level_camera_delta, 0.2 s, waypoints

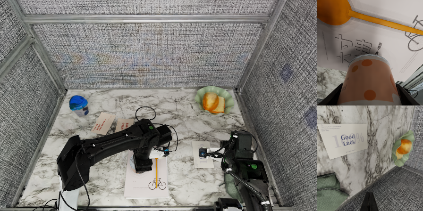R 270 715 351, 6 77 64, 6 -64 77, 0. L -88 778 320, -23 97 -2, 25 4 -97, 74. Camera 888, 0 77 64, 100 0 0

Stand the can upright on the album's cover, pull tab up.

R500500500 L497523495495499504459
